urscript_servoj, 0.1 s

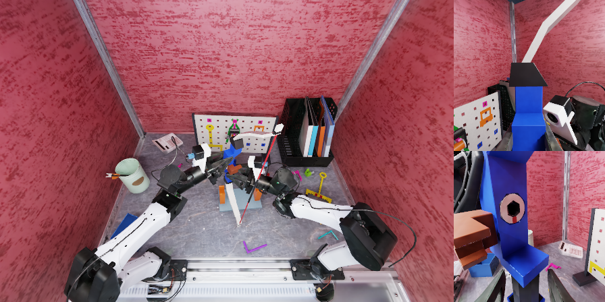R joints 39 86 41 56 -33 10, 279 32 285, 31 94 14, 95 -30 -7, 44. L joints -29 64 43 39 32 -10, 270 51 388, 44 -86 25, -89 -46 -1, 28. Camera -111 64 879, 63 -2 -77, -1 -100 2
servoj([0.6728, 1.4979, 0.7087, 0.9721, -0.5749, 0.1786]) # right
rq_move(140) # right
servoj([-0.5015, 1.1163, 0.7518, 0.6741, 0.5660, -0.1751]) # left
rq_move(182) # left

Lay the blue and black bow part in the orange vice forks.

servoj([0.6736, 1.4916, 0.7071, 0.9760, -0.5738, 0.1848]) # right
rq_move(255) # right
rq_move(255) # left
